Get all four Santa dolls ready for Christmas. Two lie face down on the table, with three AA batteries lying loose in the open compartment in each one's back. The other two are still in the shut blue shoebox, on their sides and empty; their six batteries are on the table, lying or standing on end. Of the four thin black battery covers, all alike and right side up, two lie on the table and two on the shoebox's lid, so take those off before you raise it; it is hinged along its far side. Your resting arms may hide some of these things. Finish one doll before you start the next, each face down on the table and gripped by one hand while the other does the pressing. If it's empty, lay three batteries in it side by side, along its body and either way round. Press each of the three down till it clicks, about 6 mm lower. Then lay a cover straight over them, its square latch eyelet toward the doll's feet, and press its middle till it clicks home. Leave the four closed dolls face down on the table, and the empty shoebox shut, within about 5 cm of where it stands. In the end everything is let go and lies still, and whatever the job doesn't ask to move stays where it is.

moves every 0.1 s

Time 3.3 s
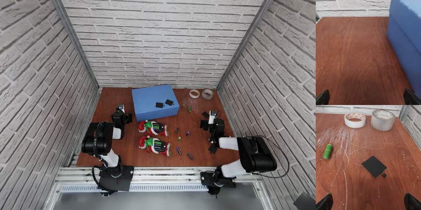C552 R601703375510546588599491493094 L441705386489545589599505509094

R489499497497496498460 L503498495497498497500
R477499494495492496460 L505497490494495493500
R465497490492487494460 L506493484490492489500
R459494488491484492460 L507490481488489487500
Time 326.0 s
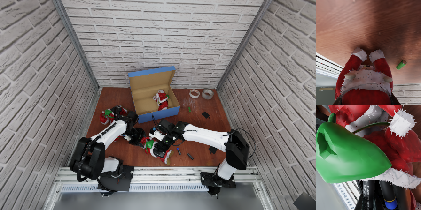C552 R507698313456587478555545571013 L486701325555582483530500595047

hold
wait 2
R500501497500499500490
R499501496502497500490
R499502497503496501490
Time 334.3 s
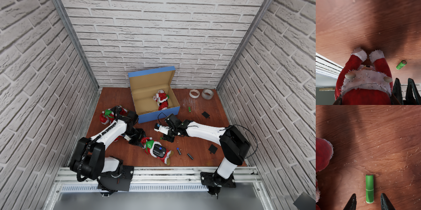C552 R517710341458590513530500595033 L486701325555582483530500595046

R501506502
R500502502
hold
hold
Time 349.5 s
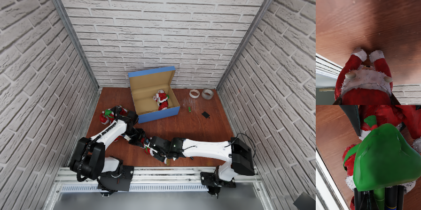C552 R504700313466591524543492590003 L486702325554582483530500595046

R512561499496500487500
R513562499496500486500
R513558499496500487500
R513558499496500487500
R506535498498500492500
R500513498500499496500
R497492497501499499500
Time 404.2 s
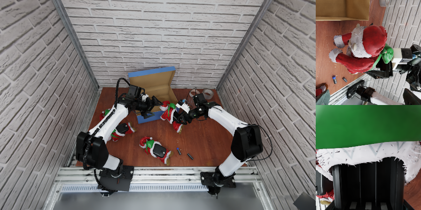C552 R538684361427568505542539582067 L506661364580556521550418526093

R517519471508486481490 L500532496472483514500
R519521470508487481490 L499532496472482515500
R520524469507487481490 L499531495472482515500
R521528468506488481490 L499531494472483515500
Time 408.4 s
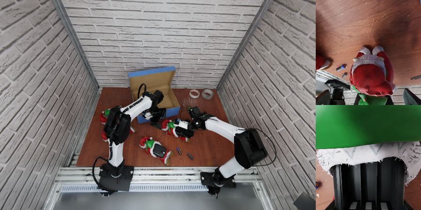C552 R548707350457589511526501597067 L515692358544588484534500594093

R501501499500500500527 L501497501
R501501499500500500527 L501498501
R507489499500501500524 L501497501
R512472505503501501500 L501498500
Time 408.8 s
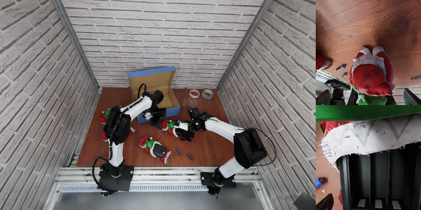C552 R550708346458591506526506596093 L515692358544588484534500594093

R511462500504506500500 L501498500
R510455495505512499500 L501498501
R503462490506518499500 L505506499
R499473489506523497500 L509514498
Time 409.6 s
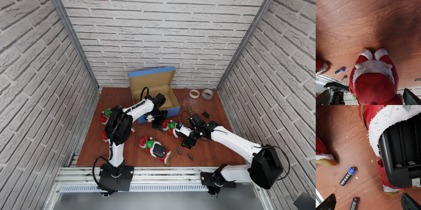C552 R550701331469594511555508583084 L518697356544588484535499594093

R491493498507532498492 L508518503
R490494499508533498492 L505515502
R490495499508533499492 L503512502499499501495
R490496499508534499492 L503511501499499501495
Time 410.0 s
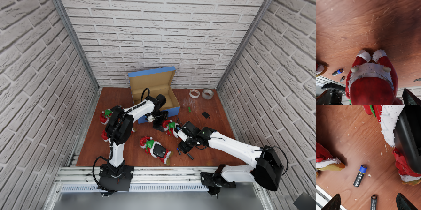C552 R547703323479597516574505567072 L519698356545588485535498594090

R491499499508533500492 L502511500498499502492
R491501499508532500492 L502511499498499502492
R494501505508525500492 L501510499498499502492
R495503509508520501492 L500506500500500501492
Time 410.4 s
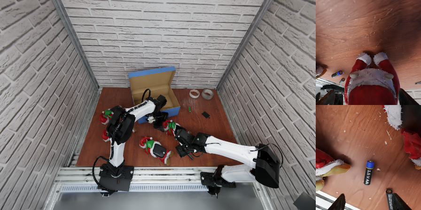C552 R545706318488597519588502548060 L520701356544588484534500594078

R495504513509515502492 L500503501500500501492
R494505512509512502492 L499501501501500500492
R491504513509509503492 L499501501500500500492
R489500515510507504492 L499500500500500500492
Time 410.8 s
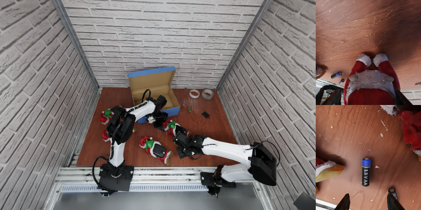C552 R546710316493598519592499539048 L520701356545588484534500594066

R489498516510505505492 L499499500500500500492
R489498517510503505492 L499499500500500500492
R490500517510502505492 L499499500500500501492
R490500517510502504492 L499499499500500501492
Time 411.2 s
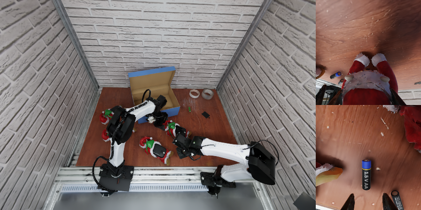C552 R546713316493598520593499537037 L520701357545588485534499594055

R490497517510502504492 L499499499500500501492
R489494518510501504495 L499499499500500500492
R489492517510501505500 L499499499500500500492
R490492517510501504500 L499499499500500500492
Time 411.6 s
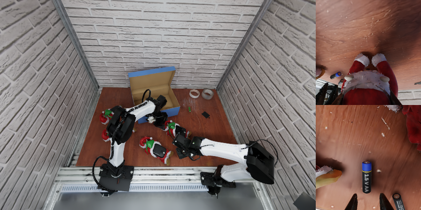C552 R546714316493598520593500536030 L520701357545588485534499594048

R491492516510501504500 L499499499500500500492
R491491516510501504500 L499499499500500500495
R492492514508501504500 L499499499500500500495
R494493511506501503500 L499499499500500500506
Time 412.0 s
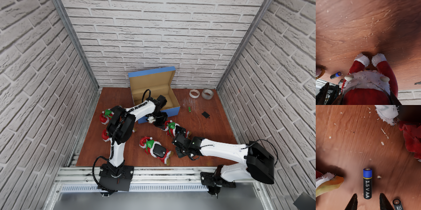C552 R545713319491596526593499536030 L520701357545588485534499594048

R496494507504500502500 L499499499
R498495504 L499499499
R499496502 L499499499
R499497500 L500499499
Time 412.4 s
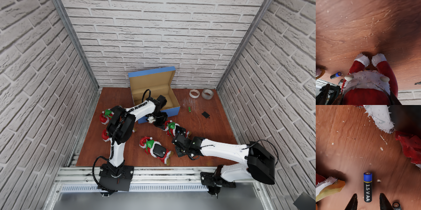C552 R544712320490595529594499535030 L520702357545588485534499594048

hold
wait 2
R500506499
R500513499
R500519499499501500500
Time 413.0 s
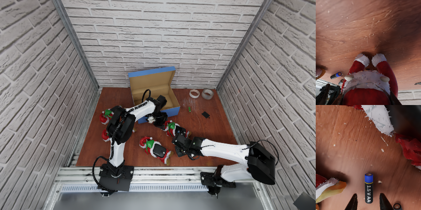C552 R544712320489595529594500535030 L520702357544588485534499594048

R502525498
R501525499
R501522499
R499515500
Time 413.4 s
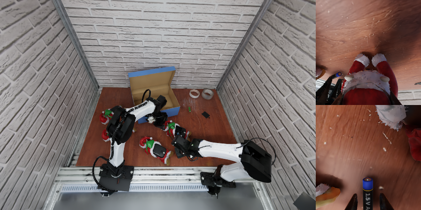C552 R544718320489595529594500535030 L520702357544588485534499594048

R500510499
R501508499499501500495
R502508498499501499495
R503508497498501499492
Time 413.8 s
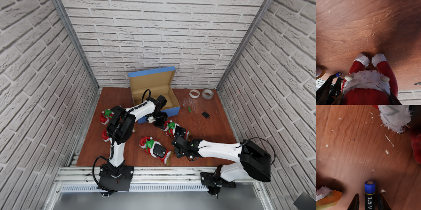C552 R543718321488595530594501535025 L520701356544588485534499594048

R504508497498501498492
R504507497498501498492
R503505498498501499492
R501502499499500500492
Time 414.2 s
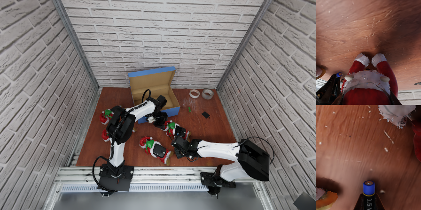C552 R544720320490595529594500534014 L520701356544588485534499594048

R500501499499500500494
R500501499499500500494
R500501499499500500495
R500501499499500500506
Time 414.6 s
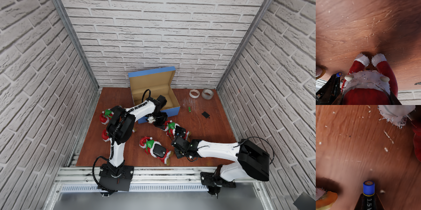C552 R544720320490595529594500534013 L520701356544588485534499594048

R500491499
R500482499
R499477499
R497473500
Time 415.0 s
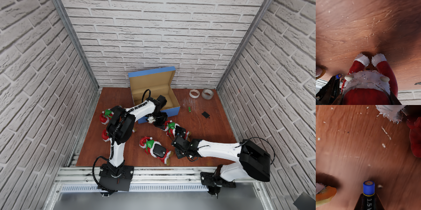C552 R545718319492596527594498535013 L520701356544588485534499594048

R496477502
R497484502
R497488502
R496489503
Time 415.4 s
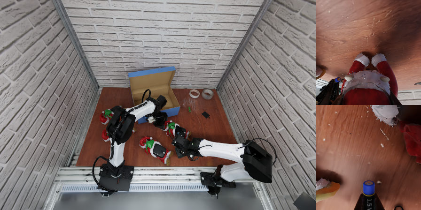C552 R545716319492596527594498534013 L520701356544588485534499594048

R495488504502500503500
R495488504502500503500
R495489504502500503500
R496492503
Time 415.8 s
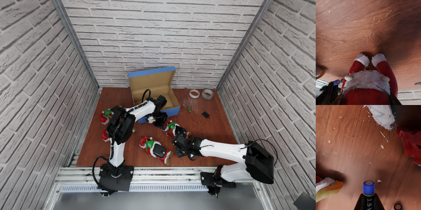C552 R544714320490596528594500534013 L520701356544588485534499594048

R498497501
hold
hold
hold
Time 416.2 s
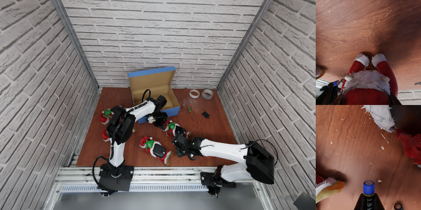C552 R544713320490595528594500534013 L520701356544588485534499594048

hold
R501495506501495500500
R502490511502491501500
R502483517504483501500
R501478520504478501500
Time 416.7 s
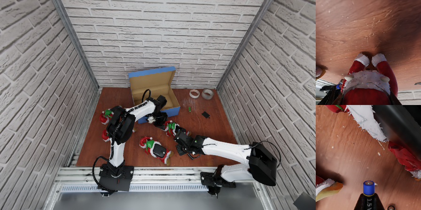C552 R545710323486595529591501541013 L520701356544588485534499594048

R499477520505473501500
R499477520504470501500
R499478518504468500500
R499478517504468500500
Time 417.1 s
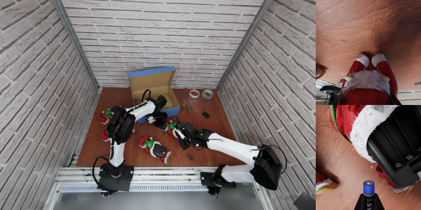C552 R546702331478593530580499560013 L520701356544588485534499594048

R497477517504467501500
R497478516504467501500
R497478516504467501500
R496480515504466501500
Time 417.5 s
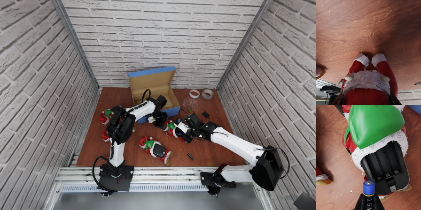C552 R546694339469591528561496579013 L520701356544588485534499594048

R495485514503467501500
R494490513502468501500
R491497511501471501500
R488503510500474501500
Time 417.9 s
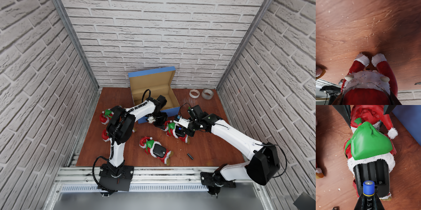C552 R546689345463590523540493592013 L520701356544588485534499594048

R486510505499480501500
R487515501499486501500
R489515499499490502500
R489513500500493502500
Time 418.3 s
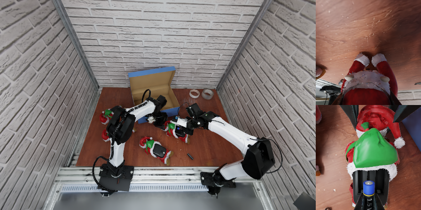C552 R544691347461590519529492596013 L520701356544588485534499594048

R490515500499495502500
R491518499498496502500
R492520498497497502500
R492520497497497501500
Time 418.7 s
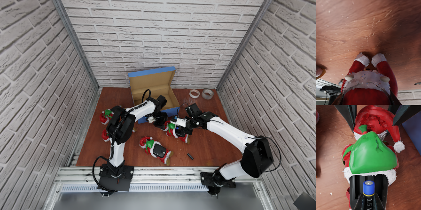C552 R543693348460590519528492596013 L520701356544588485534499594048

R493517496497497501500
R494514496497497501500
R495513495497497501500
R495513495497497501500
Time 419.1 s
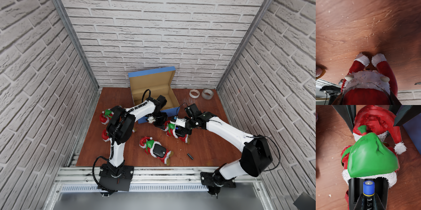C552 R542693349460589520528491596013 L520701356544588485534499594048

R495513495497497501500
R496513494497497501500
R496511495497497501500
R497505496
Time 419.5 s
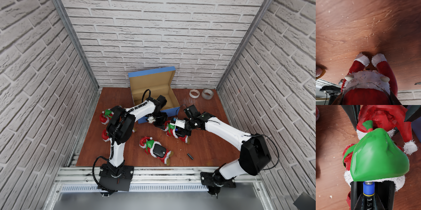C552 R542697347459590516526494596013 L520701356544588485534499594048

R497500499
hold
hold
hold
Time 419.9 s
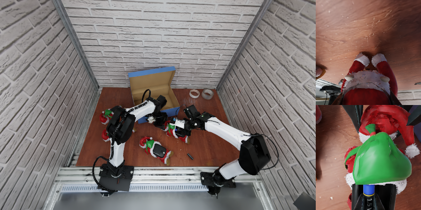C552 R541697347458589516525494597013 L520701356544588485534499594048

hold
R500500499500502500500
R499501497501504500500
R498501496501505500500
R499499498502506500500
R500495502503507500500
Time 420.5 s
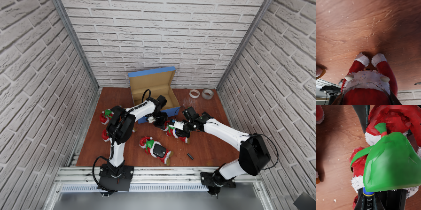C552 R540699345458590515526496596013 L520701356544588485534499594048

R501495502503508500500
R501495502503506500500
R502495502503505500500
R502495502502504500500
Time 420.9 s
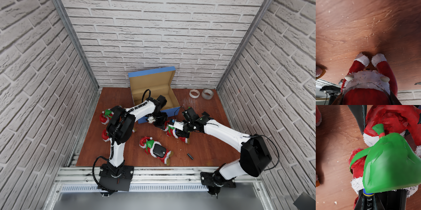C552 R539699345459589518529495595013 L520701356544588485534499594048

R502495502502503500500
R502495502502503500500
R502495502502502500500
R502495502502502500500
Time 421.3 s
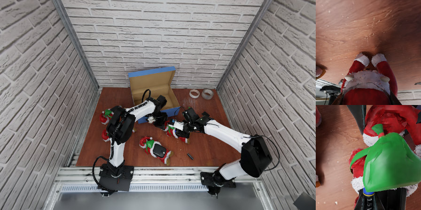C552 R539698345459589518530494595013 L520701356544588485534499594048

R502496503
R502498502
R501499502
hold
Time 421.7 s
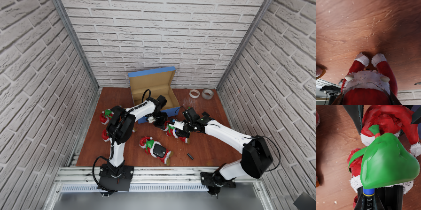C552 R540697345459589520531493595013 L520701356544588485534499594048

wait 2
R501499502
R502499503
R502499503
R501499502
R501499502500500500514
R500499502500500500508
